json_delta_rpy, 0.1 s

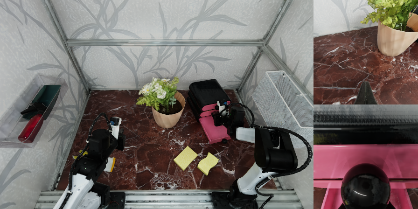R 446 -302 99, 84 20 -50, 23 -97 -1, 31. L 264 224 208, 86 -28 -43, -30 -95 1, 0. Camera -131 57 882, 64 0 -77, 0 -100 0

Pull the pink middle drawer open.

{"right": {"position": {"x": -9.5, "y": -1.8, "z": -0.4}, "rotation": {"roll": -0.3, "pitch": 1.0, "yaw": 0.1}, "grip": 0.26}}
